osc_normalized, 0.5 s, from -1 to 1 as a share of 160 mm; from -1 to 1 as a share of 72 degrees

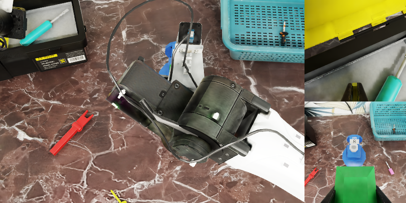R 280 -47 303, 69 -6 -72, -9 -100 0, 50. L 554 327 121, 63 -11 -77, -17 -99 0, 9. Camera 7 -2 857, 41 1 -91, 0 -100 -1

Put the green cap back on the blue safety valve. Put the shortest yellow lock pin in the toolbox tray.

[0.071, -0.003, 0.005, -0.007, -0.002, 0.002, 0.84, 0.002, 0.001, 0.000, 0.000, 0.000, 0.000, 0.40]
